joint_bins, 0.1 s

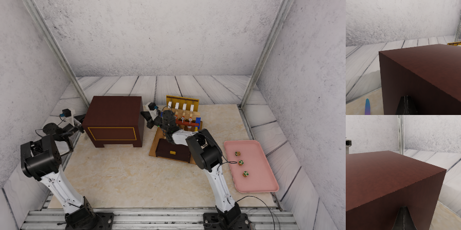R joints 33 130 86 47 -27 2, 491 105 204, 50 86 3, 86 -50 -2, 0. L joints 31 116 58 69 66 -9, 470 404 212, 81 -59 7, -59 -81 -1, 0. Camera -129 -73 881, 67 1 -74, 0 -100 -1

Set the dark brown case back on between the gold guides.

128 128 128 128 128 129 0 128 128 128 128 128 128 0
